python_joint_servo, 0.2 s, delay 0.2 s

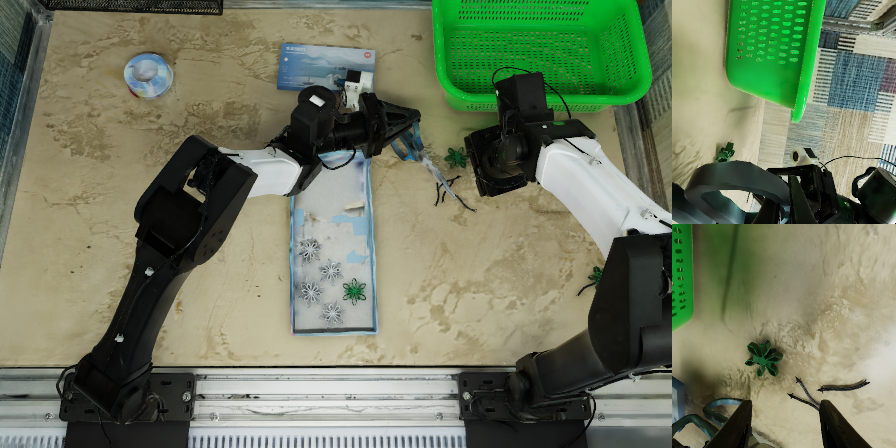R joints 7 97 63 -36 -3 79, 368 -253 71, 32 8 -94, -90 -30 -33, 46. L joints -35 144 87 51 39 -93, 448 -141 89, 27 -96 -8, 15 -4 99, 8. Camera 1 -2 870, 31 -1 -95, 0 -100 1
right.servo_j([0.130, 1.691, 1.094, -0.628, -0.048, 1.383])
right.gripper.move(0.046)
left.servo_j([-0.613, 2.510, 1.518, 0.897, 0.680, -1.620])
left.gripper.move(0.008)

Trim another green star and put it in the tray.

right.servo_j([0.132, 1.684, 1.083, -0.615, -0.043, 1.393])
right.gripper.move(0.065)
left.servo_j([-0.613, 2.505, 1.508, 0.866, 0.688, -1.612])
left.gripper.move(0.000)
